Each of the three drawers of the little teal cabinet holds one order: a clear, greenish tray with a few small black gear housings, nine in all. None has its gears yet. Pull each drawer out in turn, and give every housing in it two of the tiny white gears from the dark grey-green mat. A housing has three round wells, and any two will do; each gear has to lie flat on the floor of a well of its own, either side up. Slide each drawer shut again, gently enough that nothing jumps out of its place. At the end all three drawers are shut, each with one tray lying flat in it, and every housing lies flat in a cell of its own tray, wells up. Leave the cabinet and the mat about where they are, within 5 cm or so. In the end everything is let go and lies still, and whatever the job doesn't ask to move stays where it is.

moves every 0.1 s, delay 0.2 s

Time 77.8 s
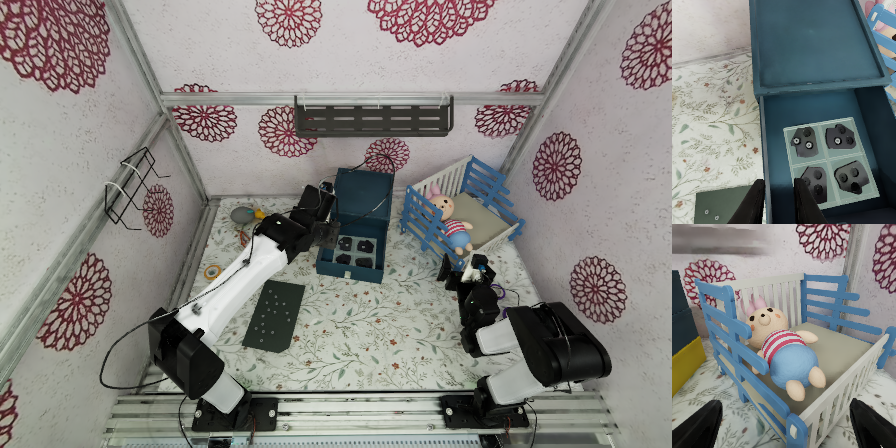C550 R589684374514504599599501486094 L489655376523570567596496471021

L464522491509496500500
L471533488506499501500
L476539486504501501500
L482546482502503500500
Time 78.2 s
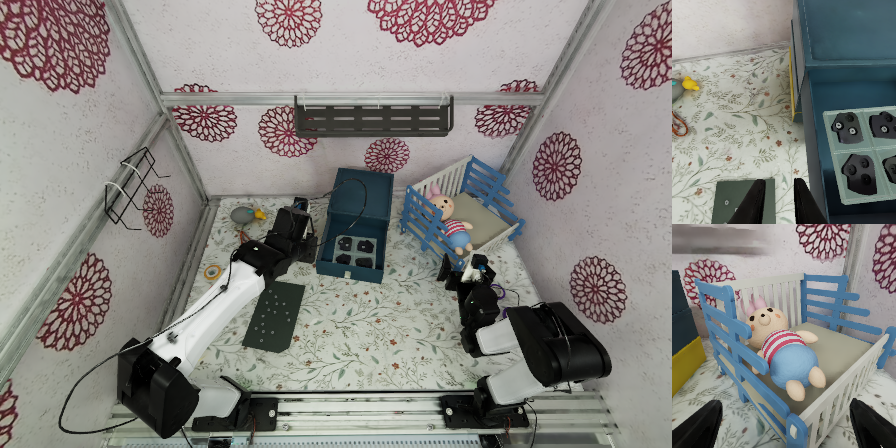C550 R589684374514504599599501486094 L475663372517567572598499478021

L485552479500505500500
L487556475498506500500
L488558474497507500500
L491552473497509499500
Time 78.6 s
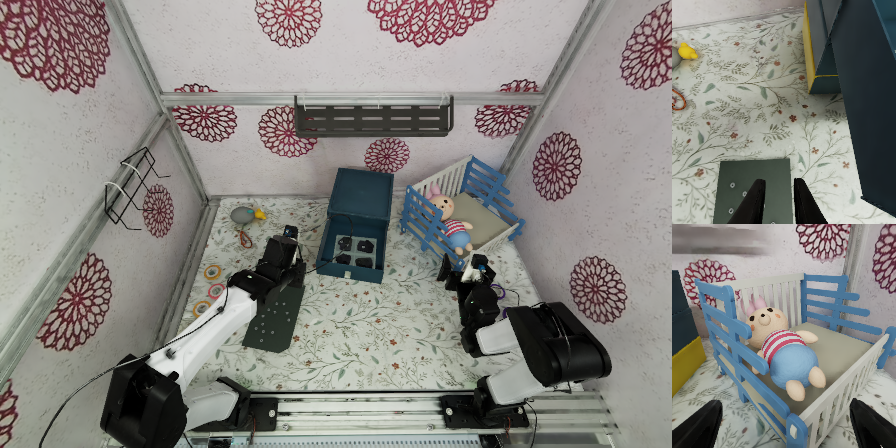C550 R589684374514504599599501486094 L467682364515571569597501478021

L492547474497510499500
L495536478498510498500
L497529481499510498500
L499525486497508499500
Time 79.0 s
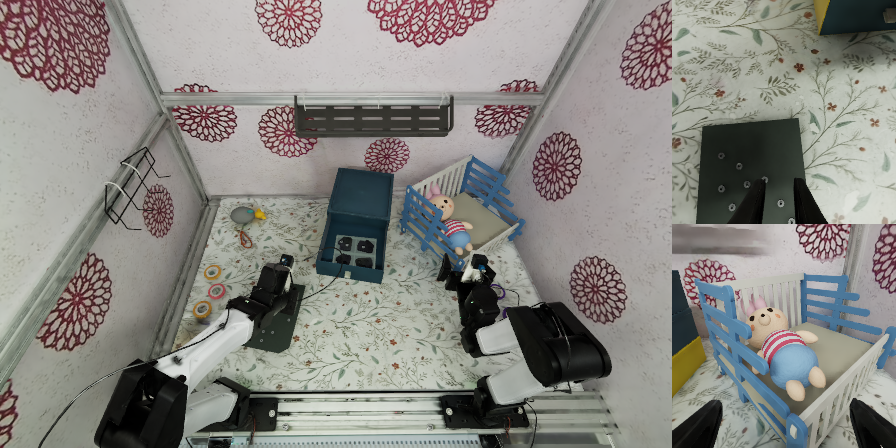C550 R589684374514504599599501486094 L462702354517577561596501472021

L501524490495506500500
L501521493494505501500
L500521492493503501500
L499513493496503501500
